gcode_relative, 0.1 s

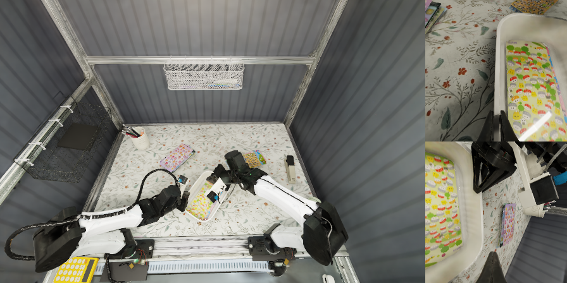R 241 -39 165, 25 75 -61, 35 52 78, 0. L 215 68 65, 60 -46 -65, -53 -84 10, 6. Camera -126 -47 876, 64 -1 -77, -2 -100 0

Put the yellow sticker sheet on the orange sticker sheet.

T1 G91 G1 X0.0 Y0.5 Z0.6
T2 G91 G1 X0.0 Y0.0 Z0.0 A0.0 B0.0 C0.0 S0.0
